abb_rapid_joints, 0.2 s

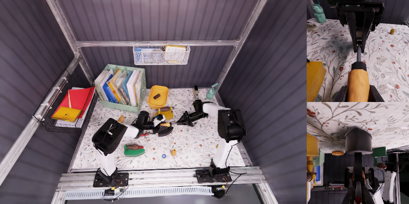R joints 4 112 72 -57 -60 83, 317 -134 100, -12 86 -49, -99 -13 2, 8. L joints -33 108 45 37 44 20, 304 -38 98, 15 -94 -30, -99 -16 1, 28. Camera -118 57 883, 63 -2 -78, -4 -100 0
T_ROB_R: MoveAbsJ [4.4,112.1,72.5,-57.0,-60.2,82.8], vmax, fine, tool0;
T_ROB_R: g_MoveTo 7.6;
T_ROB_L: MoveAbsJ [-32.8,108.4,45.4,36.8,44.5,19.6], vmax, fine, tool0;
T_ROB_L: g_MoveTo 27.9;

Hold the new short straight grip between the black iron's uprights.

T_ROB_R: MoveAbsJ [8.2,111.0,71.4,-50.6,-60.2,87.5], vmax, fine, tool0;
T_ROB_R: g_MoveTo 0.0;
T_ROB_L: MoveAbsJ [-32.8,108.4,45.5,36.5,44.8,19.8], vmax, fine, tool0;
T_ROB_L: g_MoveTo 17.2;
